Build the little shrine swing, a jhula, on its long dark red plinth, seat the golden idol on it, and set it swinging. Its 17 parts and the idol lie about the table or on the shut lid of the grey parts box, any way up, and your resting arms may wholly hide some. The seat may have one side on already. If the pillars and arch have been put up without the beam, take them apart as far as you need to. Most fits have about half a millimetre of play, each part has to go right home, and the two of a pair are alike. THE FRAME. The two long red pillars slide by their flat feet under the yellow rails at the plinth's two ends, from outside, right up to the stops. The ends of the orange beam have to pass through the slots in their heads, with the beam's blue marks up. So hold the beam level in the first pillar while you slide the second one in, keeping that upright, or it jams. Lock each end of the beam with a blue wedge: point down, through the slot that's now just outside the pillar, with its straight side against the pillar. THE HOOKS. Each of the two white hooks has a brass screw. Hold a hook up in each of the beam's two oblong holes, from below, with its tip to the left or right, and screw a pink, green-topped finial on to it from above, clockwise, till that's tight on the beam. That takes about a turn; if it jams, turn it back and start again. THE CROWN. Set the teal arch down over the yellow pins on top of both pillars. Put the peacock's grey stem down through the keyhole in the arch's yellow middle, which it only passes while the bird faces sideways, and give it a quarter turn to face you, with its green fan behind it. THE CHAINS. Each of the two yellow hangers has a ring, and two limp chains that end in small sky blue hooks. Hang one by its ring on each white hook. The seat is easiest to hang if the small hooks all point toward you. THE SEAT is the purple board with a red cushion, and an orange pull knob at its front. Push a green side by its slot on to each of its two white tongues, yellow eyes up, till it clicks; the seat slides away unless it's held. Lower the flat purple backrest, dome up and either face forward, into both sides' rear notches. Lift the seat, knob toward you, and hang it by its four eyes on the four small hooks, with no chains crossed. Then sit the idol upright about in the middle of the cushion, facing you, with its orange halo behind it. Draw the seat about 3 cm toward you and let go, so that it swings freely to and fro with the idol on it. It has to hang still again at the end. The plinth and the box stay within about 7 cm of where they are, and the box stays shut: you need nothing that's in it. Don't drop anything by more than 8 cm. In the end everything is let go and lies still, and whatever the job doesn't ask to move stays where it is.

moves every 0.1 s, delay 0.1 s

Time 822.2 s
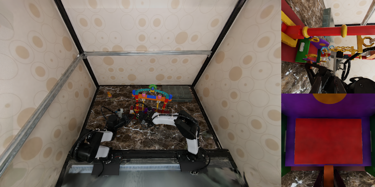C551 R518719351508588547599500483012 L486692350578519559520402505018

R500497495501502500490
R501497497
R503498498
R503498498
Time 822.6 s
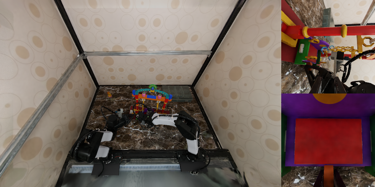C551 R517719350508588547599500483012 L486692350578519559520402505018

R503498499
R502498499
R502498499
R501498500
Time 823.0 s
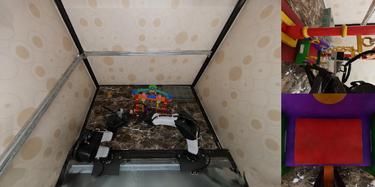C551 R518719349508588546598500482012 L486692350578519559520402505018

R501498501
R501499502
R501499502
R500499502
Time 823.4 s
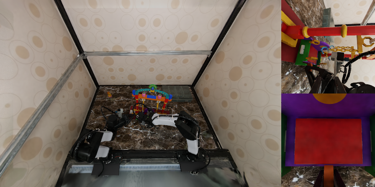C551 R518719349509588547598500481012 L486692350578519559520402505018

hold
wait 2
R496493502501499501490
R493487504502499502490
R494482504
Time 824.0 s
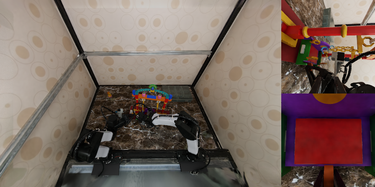C551 R518718349510588547598499481012 L486692350578519559520402505018

R494479503
R496481501
R498486500500499500490
R501491501
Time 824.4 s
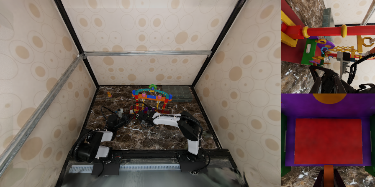C551 R518713350508587548598501481012 L486692350578519559520402505018

R502494504499499498490
R501496506
R500496508
R498498507
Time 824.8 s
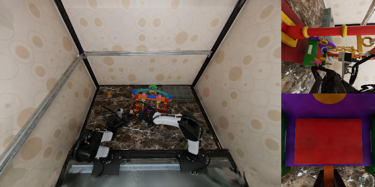C551 R518712350509587548598500482012 L486692350578519559520402505018

R499500507
R499501507
R498501506
R498501505
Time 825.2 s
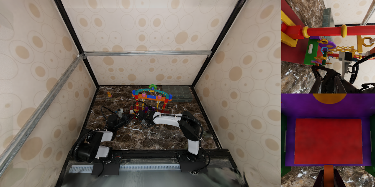C551 R519712350510587548598499482012 L486692350578519559520402505018

R497501505
R497501505
R497501505
R497501505
R497502503
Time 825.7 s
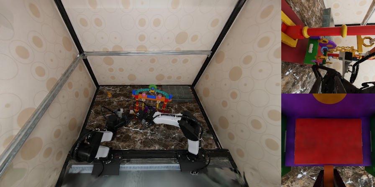C551 R518712351509587548598499482012 L486692350578519559520402505018

R498503502
R499504500
R499504500
R499504499
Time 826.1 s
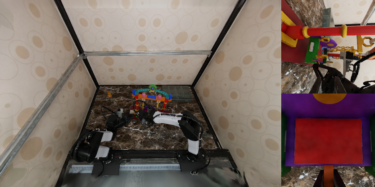C551 R518711352508587549599500483012 L486692350578519559520402505018

R500504499
R500504499
R500503499
R500502499
hold
